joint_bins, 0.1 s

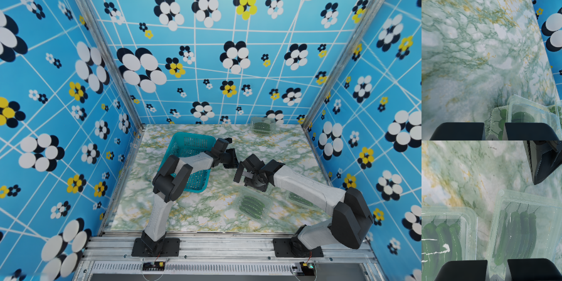R joints 40 85 61 -51 11 -30, 241 -175 95, 32 2 -95, 88 -37 29, 0. L joints -36 123 82 0 25 -38, 369 -88 55, 30 -75 -59, -30 -66 69, 0. Camera -123 60 875, 64 1 -77, 0 -100 -1

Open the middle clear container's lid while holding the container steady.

128 128 128 128 128 128 0 128 128 128 128 128 128 0
